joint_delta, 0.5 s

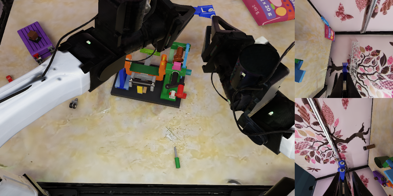R joints 36 68 43 19 26 107, 356 -127 293, 98 18 -8, -12 23 -97, 27. L joints -41 96 80 2 12 -85, 376 -68 311, 59 -77 -24, 11 -22 97, 7. Camera -2 12 712, 41 1 -91, 1 -100 -1

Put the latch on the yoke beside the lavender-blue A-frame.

R522460487471527503501 L498499497499488497493
